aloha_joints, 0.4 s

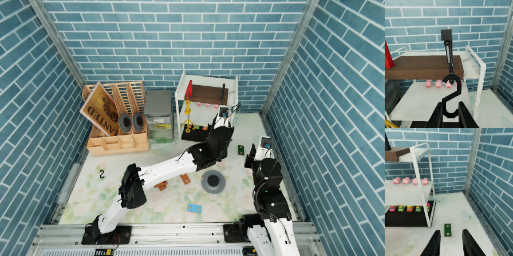R joints 4 29 39 -20 16 0, 257 -330 305, 97 -19 -17, -19 -98 4, 29. L joints -65 131 127 4 -58 1, 379 -189 359, 99 -13 0, -13 -99 -1, 21. Camera -128 -60 894, 64 -1 -77, -1 -100 1
[-1.142, 2.293, 2.223, 0.065, -1.016, 0.010, 0.22, 0.077, 0.499, 0.675, -0.341, 0.272, 0.000, 0.31]

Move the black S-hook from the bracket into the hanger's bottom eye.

[-1.137, 2.289, 2.230, 0.074, -1.014, 0.012, 0.17, 0.077, 0.499, 0.675, -0.341, 0.272, 0.000, 0.31]
